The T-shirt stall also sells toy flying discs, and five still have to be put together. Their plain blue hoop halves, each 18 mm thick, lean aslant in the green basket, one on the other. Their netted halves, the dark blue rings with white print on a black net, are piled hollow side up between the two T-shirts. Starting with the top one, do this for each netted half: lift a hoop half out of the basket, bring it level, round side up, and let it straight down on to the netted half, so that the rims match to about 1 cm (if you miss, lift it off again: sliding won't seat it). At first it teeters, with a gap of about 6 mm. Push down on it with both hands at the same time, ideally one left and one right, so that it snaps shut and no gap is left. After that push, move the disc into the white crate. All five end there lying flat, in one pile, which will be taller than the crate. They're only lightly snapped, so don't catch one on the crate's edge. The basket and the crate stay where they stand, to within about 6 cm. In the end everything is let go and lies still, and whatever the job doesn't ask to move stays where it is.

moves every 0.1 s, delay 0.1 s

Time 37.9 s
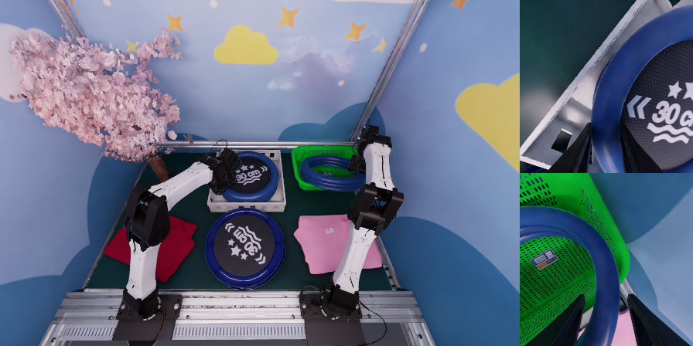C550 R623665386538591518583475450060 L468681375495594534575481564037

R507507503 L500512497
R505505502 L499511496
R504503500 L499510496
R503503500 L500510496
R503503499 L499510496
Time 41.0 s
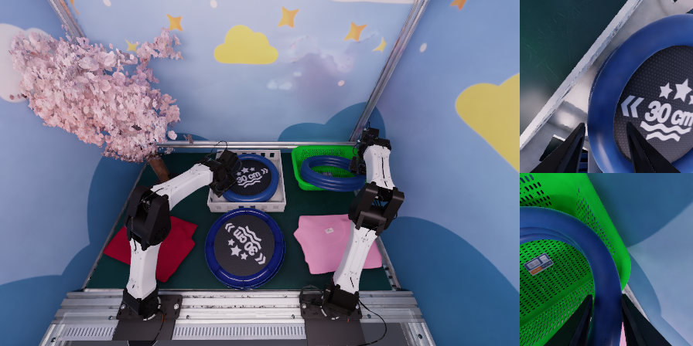C550 R625668387539590519583475450039 L469684376498594535574478563057

R499486499503500500490 L496485488497501502500
R499472498506500501490 L497472483497501502500
R492454492512498501490 L495454474497503503500
R484436485518496502490 L494438467497505503500
R469429475524493503490 L491442449498511503500
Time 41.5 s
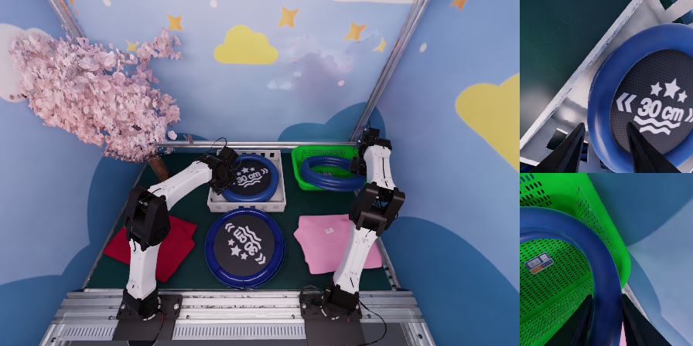C550 R625667385538590519583476450039 L469678376498594535574478564057

R458428474530490502490 L490454433498518504500
R449446474531487502490 L488474419497522506500
R444464477530486502490 L489488418496525507500
R440479480526484502490 L490494423496525506500
R438484481523484502490 L491495426497525505500
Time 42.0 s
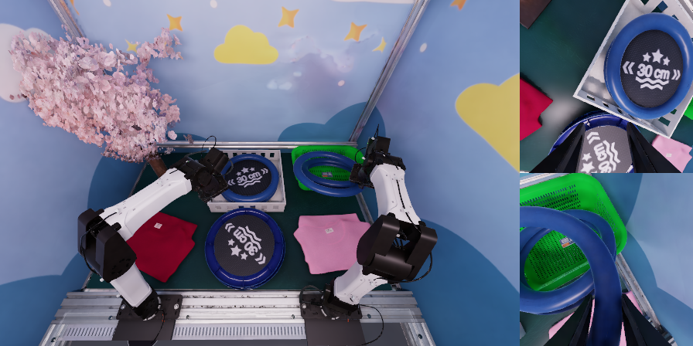C550 R609653366532585542588489454039 L466661353503593537585478548057

R440484477520485501490 L492493428498525505460
R442485472517486501490 L491492427499526505460
R442488467514487502490 L490493426498526505471
R443493464511488502490 L487496425497525506492
R443497461509489503490 L486499431496522507500
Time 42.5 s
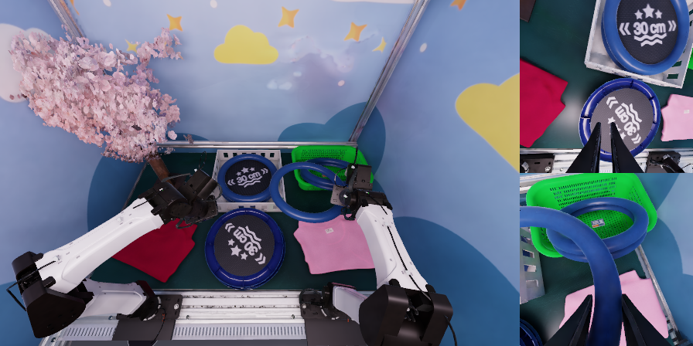C550 R585655349522579557596494472039 L465655328513591538595478520012

R444500459508491503490 L485503437496520508500
R446503455506492503490 L486508457495513508500
R447506454504494503490 L486511473495508507500
R449509457503496504490 L488512485495504507500
R451512461503499504490 L489512488495503506500
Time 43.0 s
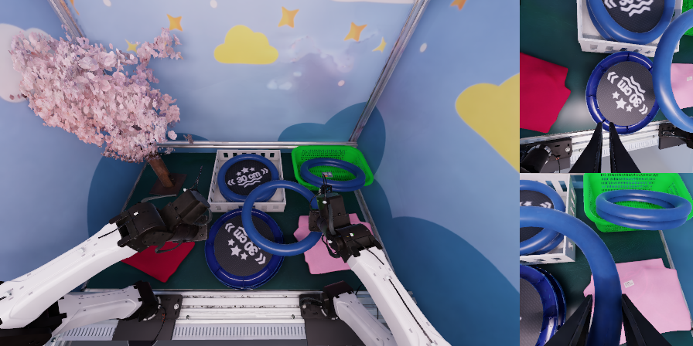C550 R559659330508576564600495494039 L464651312519591536598479502010

R454516468503502504490 L490511488496503506500
R456517474503504504490 L490511489496503506500
R458518484504507504490 L491509490497502505500
R457518490505507505490 L494505494498502503500
R461516496505508506490 L497501496
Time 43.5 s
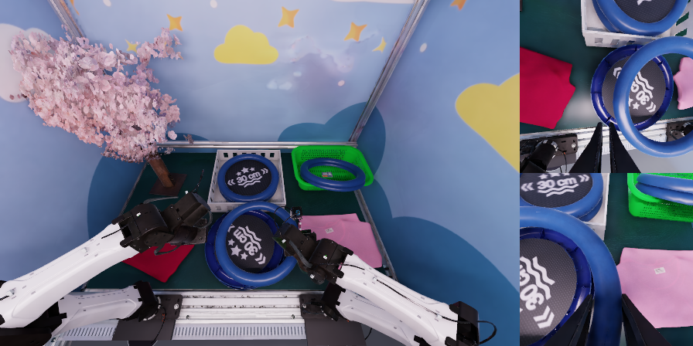C550 R537668317502578563599492507039 L462654310515593533599484501010

R462512500506507508490
R474500504507507510490
R483494506507506509490
R491489506506505509490
R494489506505504507490
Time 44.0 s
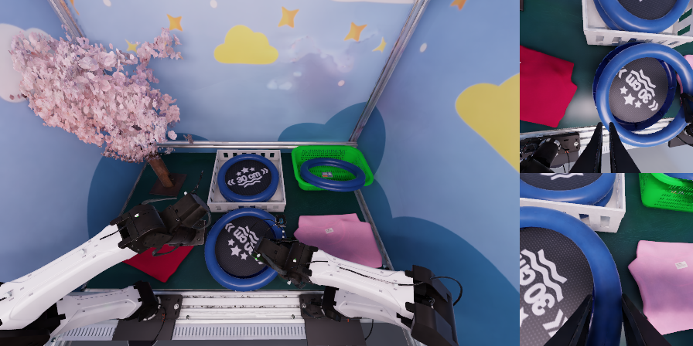C550 R528675315504577564600492504039 L461654309514594532599485500010

R495490504504503505490
R496491504504503505490
R496491503504502504490
R496492503503501504490
R497493502502501503490
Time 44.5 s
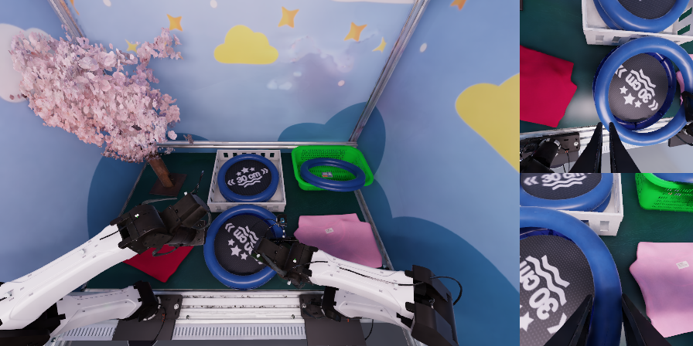C550 R527674315503575566600495501039 L461654309514594532599485500010

R498495501
R498496501
R498498501
hold
hold
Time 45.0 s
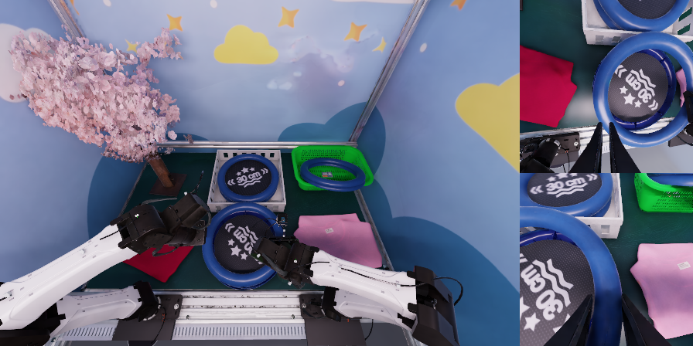C550 R527673316502574567600497500039 L461654309514594532599485500010

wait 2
R498509501 L500509503
R497518502499500501490 L499519506499499501500
R498527503 L499527508499500502500
R502536503 L500528511499500502500
R503533501 L501529514500500502500
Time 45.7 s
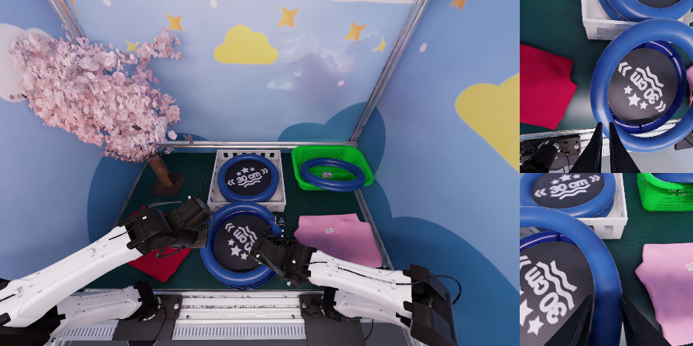C550 R525676317500573568600500500039 L460661309512595530599487500010

R502525500 L501531515500500502500
R501517500 L501530514500500502500
R502515499 L501528515500500502500
R504515498498499498522 L502517513
R506515497497499497522 L502509510
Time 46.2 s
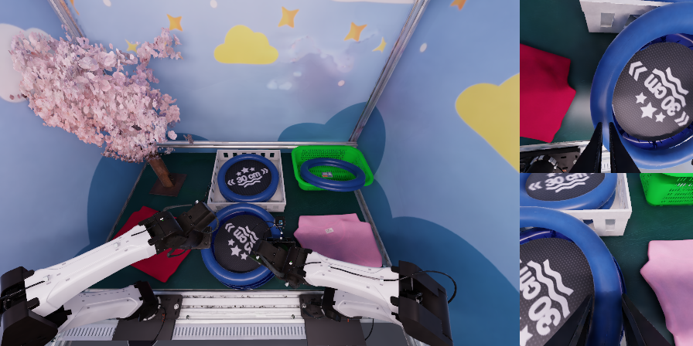C550 R524680318499573569600502500041 L460673312508596528600491500010

R507514497497499496518 L502502507
R509515496496499495500 L500501505
R509515495496499495500 L498502504
R510515495496499494500 L498502503
R509514495496499495500 L498502503
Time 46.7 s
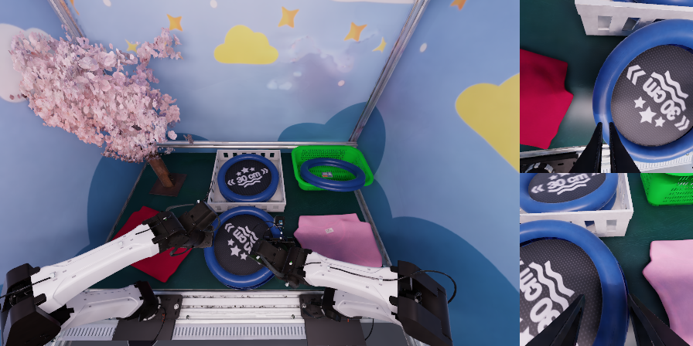C550 R524681318498572569600503500060 L461674313510595529600490499010

R506510497497499496500 L499502502
R503505498498499498500
R501502498
hold
hold
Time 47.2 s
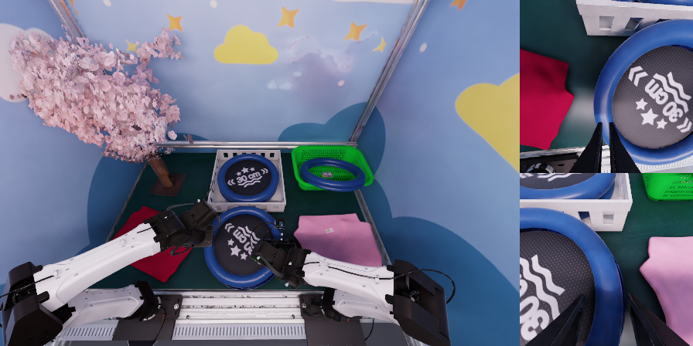C550 R525683317500574567600499500060 L460674314509595529600491500010

R502488497493499498500 L499500501
R503475496487499497500 L499501502
R501468497480499499500 L499503502
R498467498476499501500 L500505501
R501484494473498500460 L500508500
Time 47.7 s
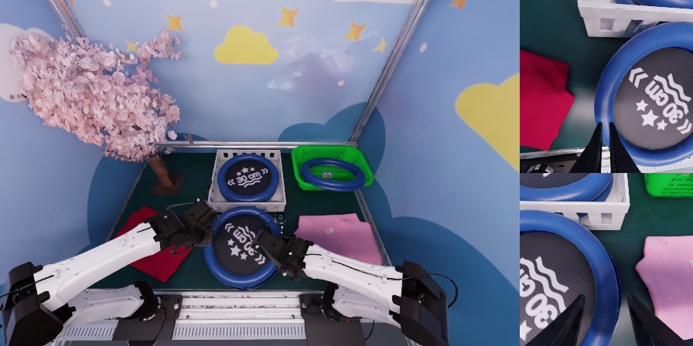C550 R526677318502582558600498499060 L460675314509595529600491500010

R502498490471496498460 L500510500
R501509488476496498467 L500511500
R499511489481496499488 L501512500
R497511492489497501494 L502512501
R495509496495498502500 L502513501
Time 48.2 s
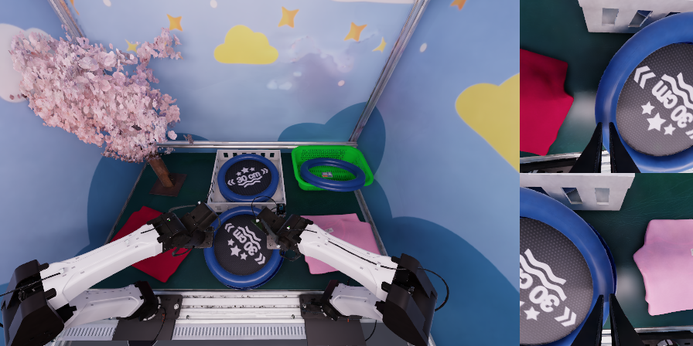C550 R527678316504595532600495500010 L459679314508596528600492500010

R494510499498498502500 L502513501
R496515500 L502513501
R496514501 L502510501
R496512501 L502509501
R496507502 L501507499
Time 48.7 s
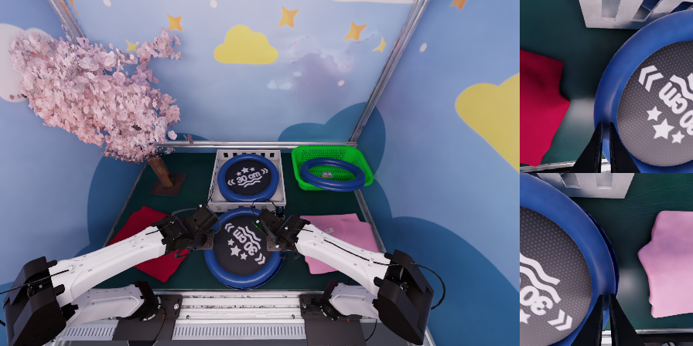C550 R527682315504596529600496502010 L460683314509595529600491500010

R496507501 L500506499
R496507501 L500506499
R496506501 L500506499
R496507501 L500506499
R496507501 L500506499
R496507501 L500506499
R496506501 L500506499
R496492502 L500503499500500497540
R496477502 L500499499501500494540
R507456510501503501500 L500494498502500491529
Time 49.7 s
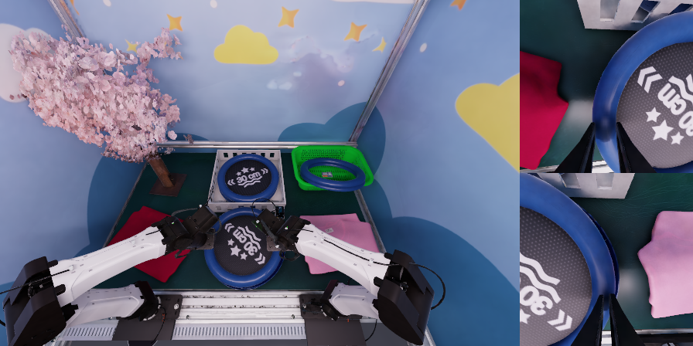C550 R527682315504596528600495502010 L460684315510595529599490500039

R517438520502507500500 L503486499504500487508
R537440532503512498500 L505492502504500489500
R552448536502514496500 L504503503503501493500
R562460538501515493540 L504513502501501497500
R563464540501514492540 L504517501
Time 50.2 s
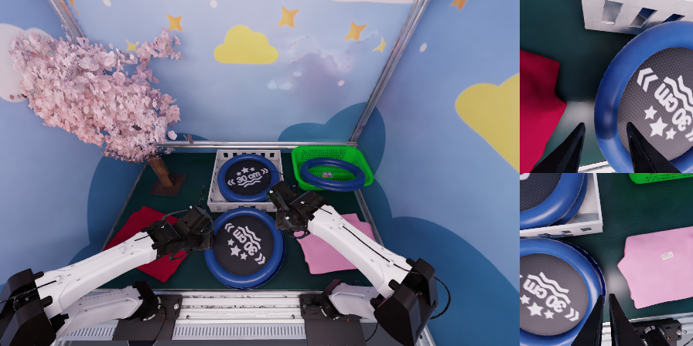C550 R538663328507595531599497485019 L459684315518593532598481501057

R560469544502513492532 L505512502501501498461
R561472547502513492512 L505507503501501497461
R562476549503513492507 L504502503502501498479
R562479550503513492500 L504502502501500498481
R563484551503513492500 L504502502501500498481
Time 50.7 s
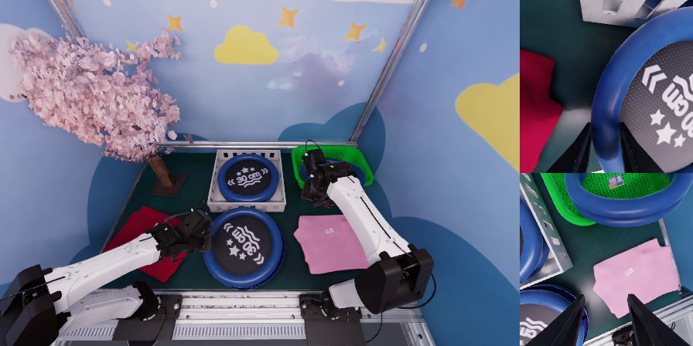C550 R564653347521594528592491462060 L459687314518593531598481500038

R563488552503513492500 L503502502501500498481
R564491554504513493500 L504493495
R564493554504513493500 L504484488
R564494554505513493500 L503468483
R563494553505513493500 L503452481
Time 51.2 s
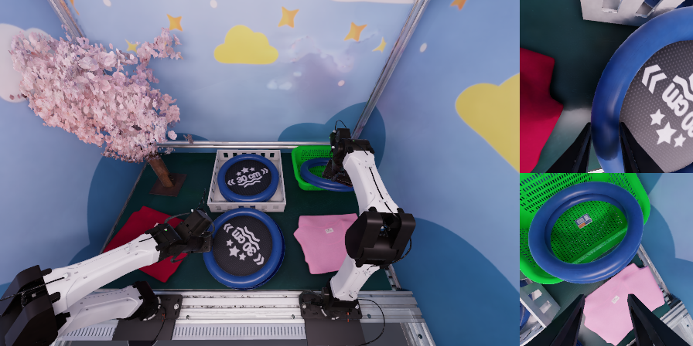C550 R590651368533591525582486444060 L459687313518594530598481500038

R553495544503512494500 L503436490503497497490
R544495535502510494500 L504428499503495497490
R525496518501506496500 L502446525502488498490
R512496505500504497500 L499467546501483499490
R504496497499502498500 L499489563500478500490
